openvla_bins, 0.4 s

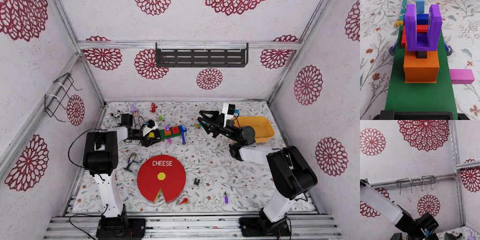R 89 -15 733, -88 -45 -13, 23 -66 72, 37. L -124 86 982, 86 8 51, 26 79 -56, 60. Camera 885, 0 -64 -77

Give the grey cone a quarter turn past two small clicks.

128 128 128 128 128 128 110 127 127 128 129 128 127 139
